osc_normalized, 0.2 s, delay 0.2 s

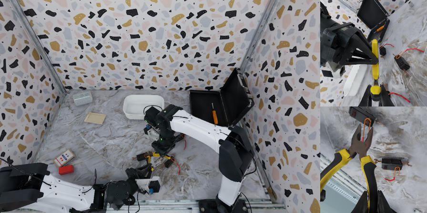R 200 -54 138, -14 7 -99, 69 -70 -14, 14. L 138 3 144, 73 -65 -20, -52 -34 -78, 14. Camera -145 -12 855, 66 -4 -75, -3 -100 3

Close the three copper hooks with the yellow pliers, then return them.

[-0.002, 0.000, 0.002, 0.006, 0.000, 0.001, 1.00, 0.000, 0.004, 0.002, 0.000, 0.000, 0.000, 1.00]
